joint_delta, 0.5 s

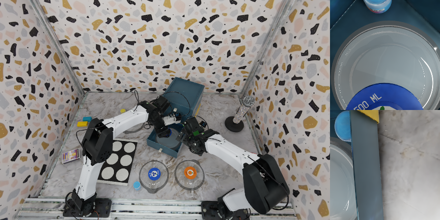R joints 30 82 50 -33 6 60, 294 -157 87, 44 12 -89, -44 -83 -33, 93. L joints -41 123 105 -52 10 30, 360 -36 90, 13 -35 -93, -94 -33 -1, 62. Camera -139 -43 866, 64 1 -77, 2 -100 0

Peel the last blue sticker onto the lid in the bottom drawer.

R500500500500500500501 L485544487553493489494
